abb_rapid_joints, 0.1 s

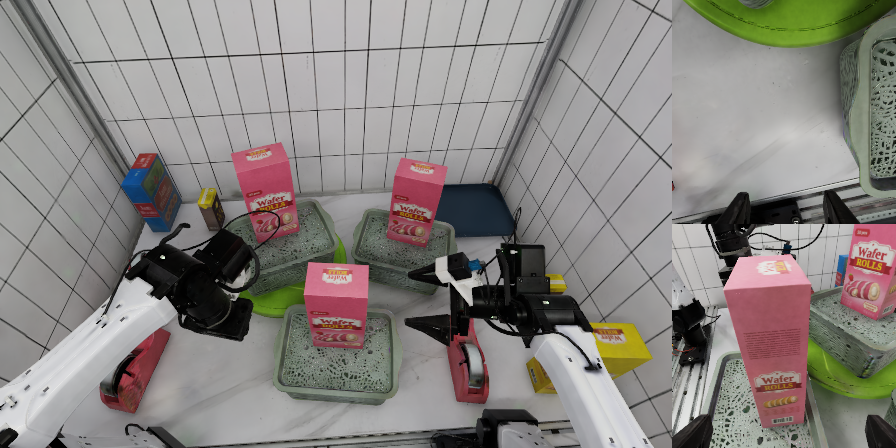R joints -4 54 46 -41 -74 -47, 206 -159 264, 24 95 -20, 97 -25 -2, 92. L joints -34 77 76 -81 -4 -19, 206 178 192, 14 -3 -99, -26 -97 0, 44. Camera -94 -15 818, 66 -2 -75, -6 -100 -2
T_ROB_R: MoveAbsJ [-4.5,54.0,45.6,-40.5,-74.5,-47.3], vmax, fine, tool0;
T_ROB_R: g_MoveTo 91.7;
T_ROB_L: MoveAbsJ [-34.3,76.8,75.9,-80.9,-3.6,-19.3], vmax, fine, tool0;
T_ROB_L: g_MoveTo 44.5;

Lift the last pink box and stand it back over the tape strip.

Stop;
